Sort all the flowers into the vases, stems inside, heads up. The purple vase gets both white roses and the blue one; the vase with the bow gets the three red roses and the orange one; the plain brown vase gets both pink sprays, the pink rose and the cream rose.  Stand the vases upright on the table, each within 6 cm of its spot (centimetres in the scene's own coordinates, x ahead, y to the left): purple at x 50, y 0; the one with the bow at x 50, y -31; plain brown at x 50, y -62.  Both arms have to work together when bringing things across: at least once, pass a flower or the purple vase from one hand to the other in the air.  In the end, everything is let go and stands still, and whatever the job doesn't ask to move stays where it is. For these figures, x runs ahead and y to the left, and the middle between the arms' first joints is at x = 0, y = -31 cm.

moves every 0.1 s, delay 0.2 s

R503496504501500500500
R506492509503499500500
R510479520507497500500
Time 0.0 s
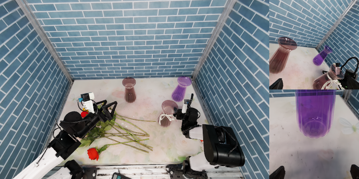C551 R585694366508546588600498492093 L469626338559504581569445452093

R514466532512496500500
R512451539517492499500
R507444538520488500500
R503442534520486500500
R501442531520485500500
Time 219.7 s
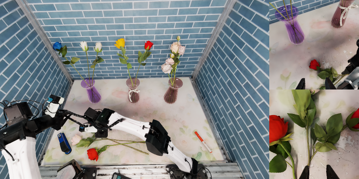C551 R445686319465594500488496599024 L414637329533561572591500458029

R513522488494497491500
R512519489495498491500
R510514491496499493500
R507508494497499496500
R503500498
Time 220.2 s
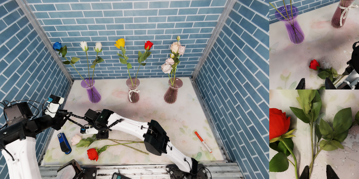C551 R448691317470595496486500599024 L414637329533561572591500458029

R501497501
R500497501
R500497502
R500497502
R500497502
R500498502
R500498501
R499498501
R499498500
R499498500
R497505501
R495513501
R491527501
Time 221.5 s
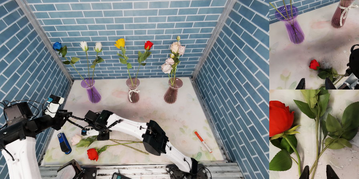C551 R449692315473596493485503599024 L414637329533561572591500458029

R489541500500499500500
R491537501
R492541499
R491540498
R491534497
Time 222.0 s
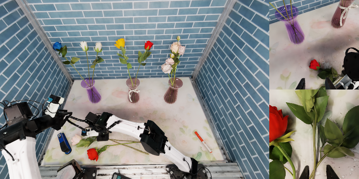C551 R446699316471596494485501599024 L414637329533561572591500458029

R494531496
R497525495
R498520496
R499518497
R500518496
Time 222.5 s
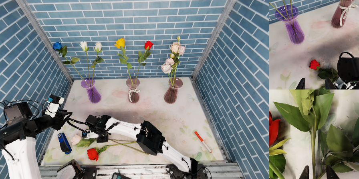C551 R444705317470595494485501599024 L414637329533561572591500458029

R501518496
R501517496499500497500
R501517496499500497500
R502515496
R501509497499500498476
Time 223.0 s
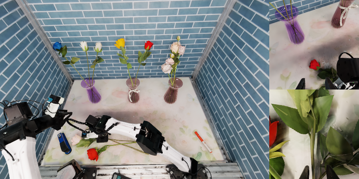C551 R443706317470595495485501599024 L414637329533561572591500458029

R501503499500501499476
R500499501500501500492
hold
hold
hold
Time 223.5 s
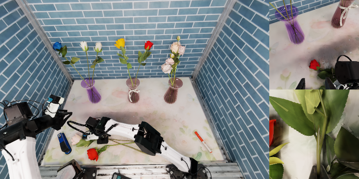C551 R444710315472596493484502599004 L414637329533561572591500458029

R500493501
R500488501
R502472500500500504497
R503457500500500509497
R505440498499500515497
R503421498499500522497
R495427502500500522497
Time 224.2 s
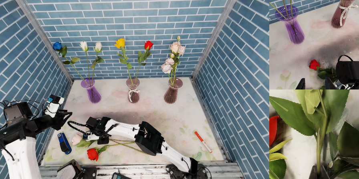C551 R446709314473596492484504599004 L414637329533561572591500458029

R492435506501500521497
R492449505500500518497
R497467501499500512497
R497472501500500509497
R495472503501500508497
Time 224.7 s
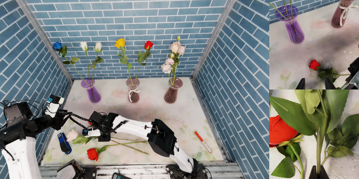C551 R447692313457590490484503599004 L414637329533561572591500458029

R495472503501500508497
R496473503501500508497
R496473504502500508497
R497476504502500507497
R498483503501500505497
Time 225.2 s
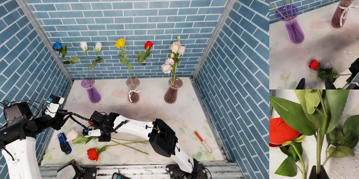C551 R447690313455589489484504599004 L414637329533561572591500458029

R499494501
R500503500
R501506499
R501506500
R501506500
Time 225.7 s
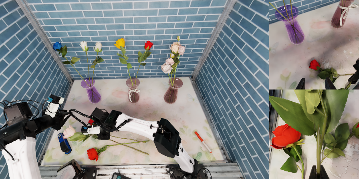C551 R446683314449585491484501599004 L414637329533561572591500458029

R500505500
R500504500
R500504500
R500504500
R500504500
R500504500
R509501507502502499497
R518497514504503500497
R528492523506505501497
R532477530510506504497
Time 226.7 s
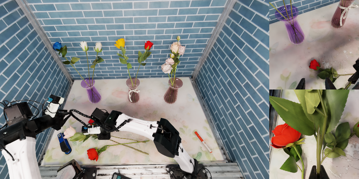C551 R447685314450586490484502599004 L414637329533561572591500458029

R530462534513506508497
R518462526512504508497
R518465524512504507497
R522471524512505506497
R531473526513506505497
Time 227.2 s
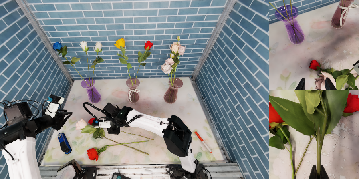C551 R459682324449586499492497600004 L414637329533561572591500458029

R523474523511505504497
R526462529515506507497
R531455533517507508497
R541447534519508509497
R542436539522509511497
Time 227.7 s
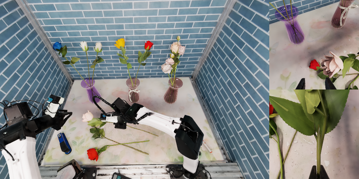C551 R470677331446584510499487599004 L414637329533561572591500458029

R539432536523509512497
R537432532523508512497
R536433530523508511497
R536432529523508511497
R535430527523508511497
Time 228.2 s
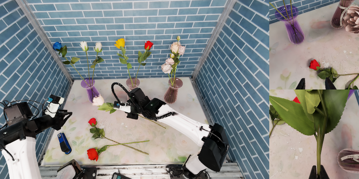C551 R486657344438571533513468594004 L414637329533561572591500458029

R535429526523508511497
R535428524523508511497
R534426523523507511497
R534421522524507512497
R533415521525506513497
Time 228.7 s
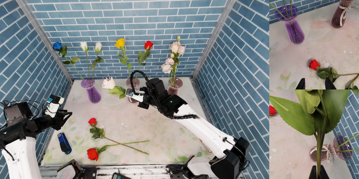C551 R501636355436555554527450582004 L414637329533561572591500458029

R521428513521503511497
R522426512522503512497
R525423513522503512497
R533416517524504513497
R526426512522504511497
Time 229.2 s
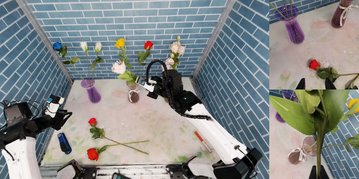C551 R512620362436539567538441571004 L414637329533561572591500458029

R524427510522503511497
R524433511521502511497
R531427516523503512497
R533431521523504513497
R528442521520503513497
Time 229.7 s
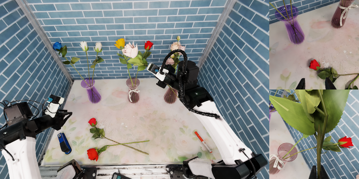C551 R523603370437521575548435558004 L414637329533561572591500458029

R523455521517502513497
R522460520516501513497
R520464518516501513497
R519469516515501512497
R519480514512502512497
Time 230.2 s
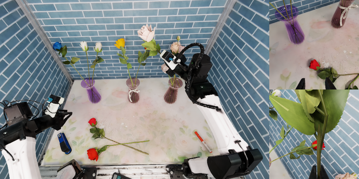C551 R536590382441499581561434543004 L414637329533561572591500458029

R519491514509502513497
R522502514506503514497
R523508514505504514497
R525512513505504515497
R526514512504505515497
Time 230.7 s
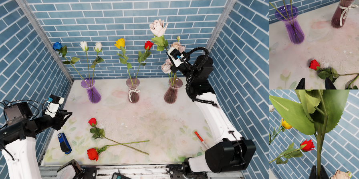C551 R544591389444487582570440538004 L414637329533561572591500458029

R522508509505504513497
R523508508504505513497
R524509507504505513497
R524510507504505513497
R526515509502506514497
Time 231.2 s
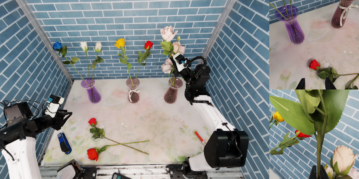C551 R552603394450483585579451537004 L414637329533561572591500458029

R527517510501506514497
R526513508502507513497
R527514509502507514497
R527517509501507514497
R526515509502507513497
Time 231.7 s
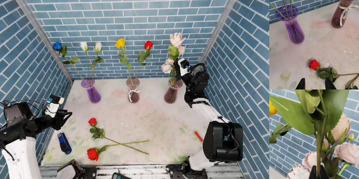C551 R560616398456482588586464536004 L414637329533561572591500458029

R526515508501507513497
R523511507502506512497
R521508506503506511497
R519505505503506509497
R516503504503506508497
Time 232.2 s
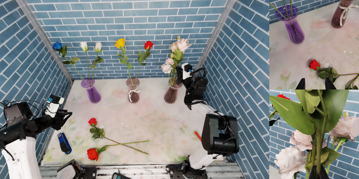C551 R568627402462482591591478534004 L414637329533561572591500458029

R515500503503506506497
R514498503504506505497
R515499503504506505497
R514500503503506505497
R515501503503506504497
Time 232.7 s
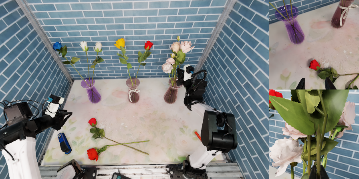C551 R570632403464481591593485534004 L414637329533561572591500458029

R514500503503506504497
R513498502503506503497
R511496502503506503497
R510495501504505502497
R509494501504505502497
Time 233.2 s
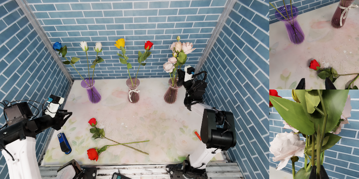C551 R572634404465481592594489533004 L414637329533561572591500458029

R509494501504505502497
R508494501504505502497
R508494501503505501497
R506495500503504501497
R504495500502502500497
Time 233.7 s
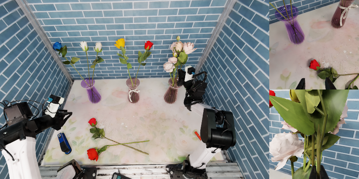C551 R573634404468480592595490531004 L414637329533561572591500458029

R502497500
hold
hold
hold
hold
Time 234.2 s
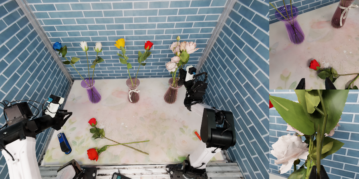C551 R575633404471477593596489528004 L414637329533561572591500458029

hold
hold
hold
hold
hold
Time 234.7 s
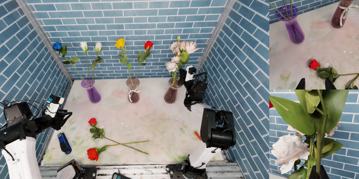C551 R575633404471477593596489528004 L414637329533561572591500458029

hold
R498500500499499500530
R499500500500499500530
R499500500500500500521
hold
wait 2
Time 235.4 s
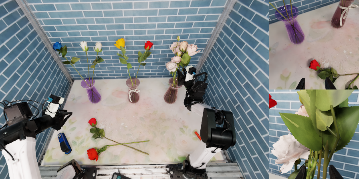C551 R575633404470478593595490528032 L414637329533561572591500458029

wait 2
R501499493
R504498486
R504498471499499499500
R505494457
R502487458501498498500
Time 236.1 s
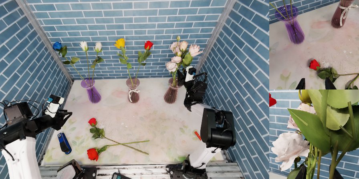C551 R575635403471479593596490528032 L414637329533561572591500458029

R487489462499495495500
R475501467495493492500
R473511472493493492500
R467517475491492491500
R462520478490491490500
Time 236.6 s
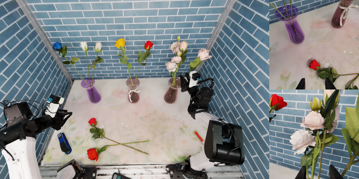C551 R575633390468482593594487530032 L414637329533561572591500458029

R458524478488491489500
R458524477488491488500
R459526476488491487500
R462528476488492487500
R463530476487492487500
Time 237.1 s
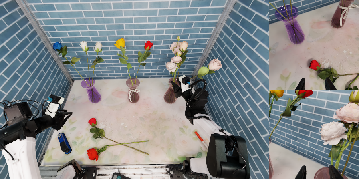C551 R560637382456496590588479543032 L414637329533561572591500458029

R464530476487493487500
R466530476487494487500
R467529475488494487500
R468528475488494487500
R470526475489494487500
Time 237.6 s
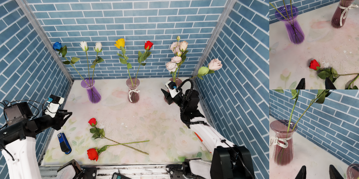C551 R544645373445515582577472557032 L414637329533561572591500458029

R470523475489494487496
R470520475490494487500
R471515476491494487500
R471512476492494487500
R471512476492494487500
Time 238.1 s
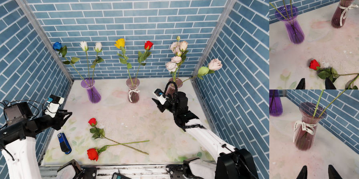C551 R529656364440536571565471570029 L414637329533561572591500458029

R472513476492494488500
R473516476491494487500
R473520476490494487500
R473521477489494486500
R473522475489493486500
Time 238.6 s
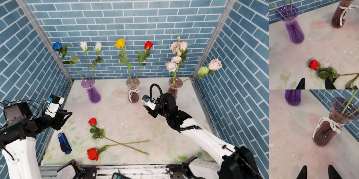C551 R515660354439552560552469580029 L414637329533561572591500458029

R473521475490493486500
R474520474490493487500
R474520474490494487500
R475520473490494487500
R475520473490494487500
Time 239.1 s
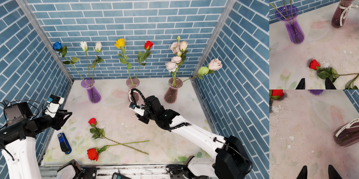C551 R502668344442568544536473589029 L414637329533561572591500458029

R476520472490494487500
R476521472489494486500
R476520472489495486500
R477521471489495486500
R478522469490494486500
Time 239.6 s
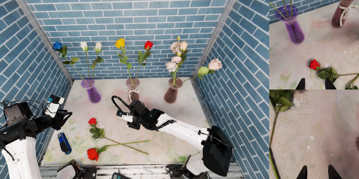C551 R488675334449581530521478595029 L414637329533561572591500458029

R479522468490494486500
R480522467489494485500
R480522467489494485500
R481522467489494485500
R492518474492496488500
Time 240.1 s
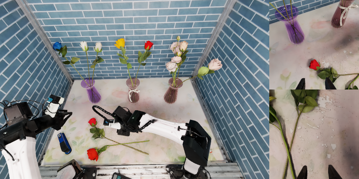C551 R477681324458589517508485599029 L414637329533561572591500458029

R495517475492496488500
R498515477492497489500
R493513478492497489500
R496514478493497490500
R500513479493497490500
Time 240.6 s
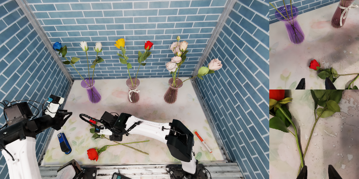C551 R468687316467594507500492600029 L414637329533561572591500458029

R503511481494497491500
R503509484494498492500
R503508484494498493500
R503509484494498493500
R503509484494498493500
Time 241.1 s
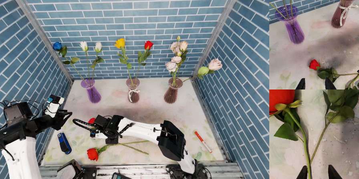C551 R463690312474596503495496600029 L414637329533561572591500458029

R503509483494498493500
R505508485494499494500
R508506487495499495500
R509505489495500495500
R509505490496500495500
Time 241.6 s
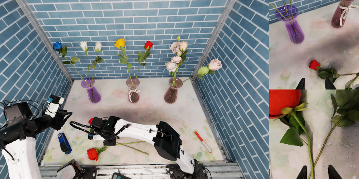C551 R461691310477597500493498600029 L414637329533561572591500458029

R509505490496500496500
R508505491496500496500
R507504492496500496500
R506504493497500497500
R504503496
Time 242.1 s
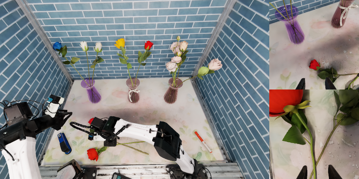C551 R462691308478598499493500600029 L414637329533561572591500458029

R501502498
hold
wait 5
R499509500
R497517500
R495530500
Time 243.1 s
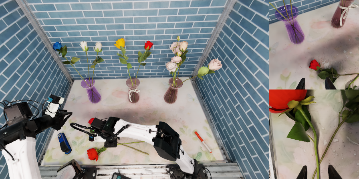C551 R463692307480598497493502600029 L414637329533561572591500458029

R491539500501500500500
R491529501
R489524503
R489520504502501503500
R490517505502501503500
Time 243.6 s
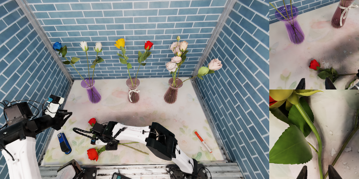C551 R463705306484599495492504600029 L414637329533561572591500458029

R493516504
R495510503
R496504503
R496503503
R497503502
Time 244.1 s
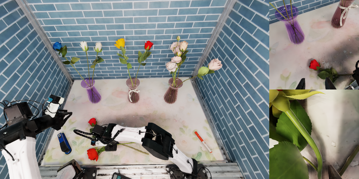C551 R461710306482598496493503600029 L414637329533561572591500458029

R498503502
R498503502
R498503502
R499503502
R500503502501500500471
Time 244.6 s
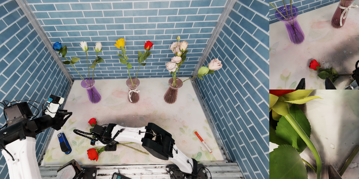C551 R460710306481598496493503600029 L414637329533561572591500458029

R501503501500500500471
R502503501500500499489
R504502501
R504502501
R504502501
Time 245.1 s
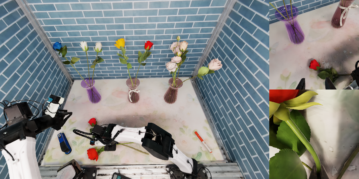C551 R459710306480598497493502600004 L414637329533561572591500458029

R504496500
R504491501
R505475500500500503497
R506459499500500507497
R508440499500500513497
R506422499500500520497
R498429500500499520497
R494437503500499520497
R494450502500499517497
R499465500499499511497
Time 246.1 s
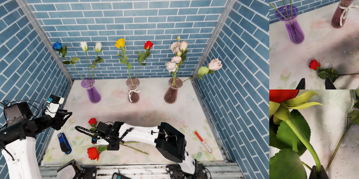C551 R463696305469595496493502600004 L414637329533561572591500458029

R498468500500499509497
R495469501501499509497
R495470502501499508497
R496471502501499508497
R495470502501499508497
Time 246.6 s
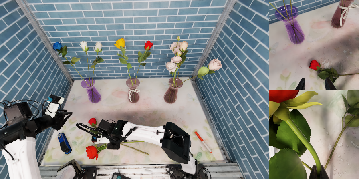C551 R463693304465593495493503600004 L414637329533561572591500458029

R496473502501499507497
R497481502501499505497
R497491501
R498498501
R498499501
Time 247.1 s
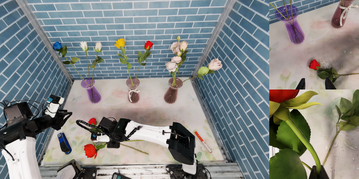C551 R462686305459591495492502600004 L414637329533561572591500458029

hold
hold
R500502500
R501503500
R501503500
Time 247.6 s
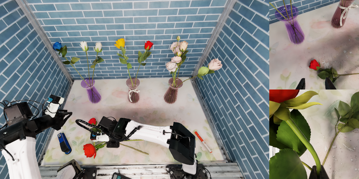C551 R462685305457590495492501600004 L414637329533561572591500458029

R501503500
R501503500
R500503500
R501493506502501503497
R502483512504502506497
R505463523509503512497
R506444530514504517497
R507431535518505521497
R506429537520505522497
R506433538520505521497
